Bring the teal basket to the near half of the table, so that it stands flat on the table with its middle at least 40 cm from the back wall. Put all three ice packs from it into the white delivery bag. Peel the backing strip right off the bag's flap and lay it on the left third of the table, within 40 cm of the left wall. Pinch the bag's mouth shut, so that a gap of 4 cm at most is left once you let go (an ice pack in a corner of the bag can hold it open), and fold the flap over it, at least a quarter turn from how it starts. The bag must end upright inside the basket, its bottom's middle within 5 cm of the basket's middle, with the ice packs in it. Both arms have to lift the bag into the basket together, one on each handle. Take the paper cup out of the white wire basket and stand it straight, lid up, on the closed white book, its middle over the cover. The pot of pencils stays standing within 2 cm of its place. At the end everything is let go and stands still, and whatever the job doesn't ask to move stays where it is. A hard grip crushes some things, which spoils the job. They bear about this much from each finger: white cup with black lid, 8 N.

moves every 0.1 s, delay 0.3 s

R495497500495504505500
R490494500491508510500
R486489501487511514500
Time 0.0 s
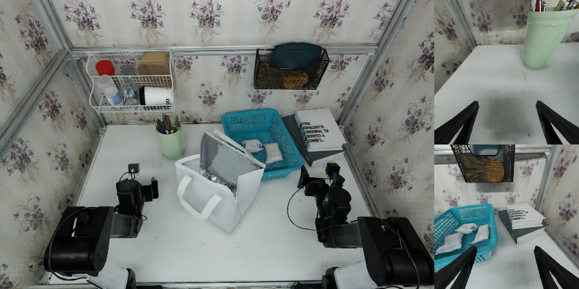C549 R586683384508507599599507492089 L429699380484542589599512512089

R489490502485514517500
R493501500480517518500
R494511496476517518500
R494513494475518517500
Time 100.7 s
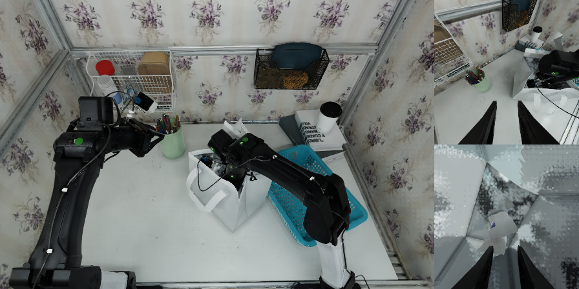C549 R513689367496597525541479589036 L459626372551557564576505435030

R499478500505498504500
R499484499506502505500
R498478500508507507500
R496471502511511505500
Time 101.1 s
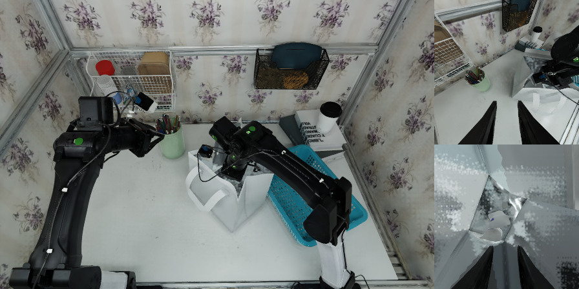C549 R512677367492595529540477589036 L459626372551557564576505435030

R496469502511514502500
R496466499512509499500
R498466496512504496500
R503469488508501502500
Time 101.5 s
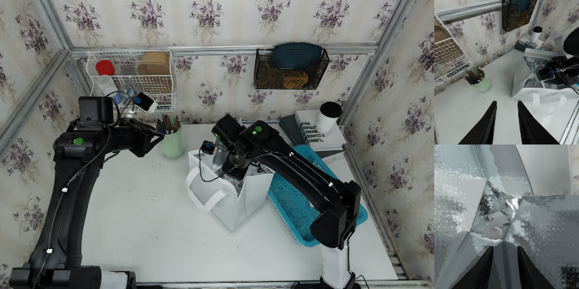C549 R512671367489593535545473585036 L459626372551557564576505435030

R506466481506499510500
R510461475504499518500
R508453471504498524500
R510462471502499523500
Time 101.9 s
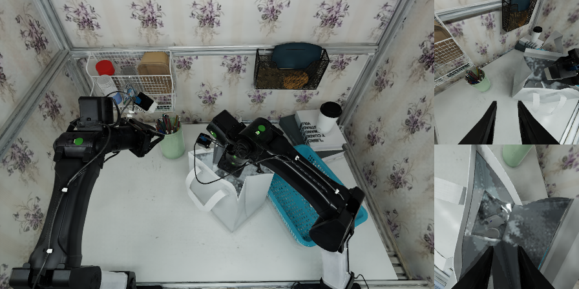C549 R510660364488589545548466581036 L459626372551557564576505435030

R513479472499501518500
R516494474495502512500
R519501476494504510500
R521501476494505509500
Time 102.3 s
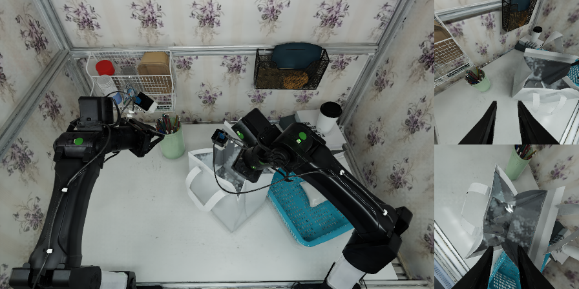C549 R516646353470583547552473581036 L459626372551557564576505435030

R525501473494505509500
R517498481496504507500
R522502485495504506500
R527506488493505505500
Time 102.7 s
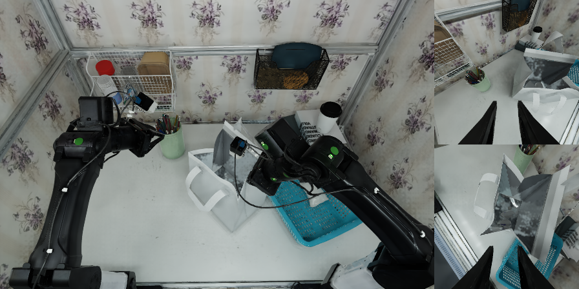C549 R524645343464583543556482581036 L459626372551557564576505435030

R529511489492505504500
R532510496494504504500
R532510505495502504500
R531512511496501503500
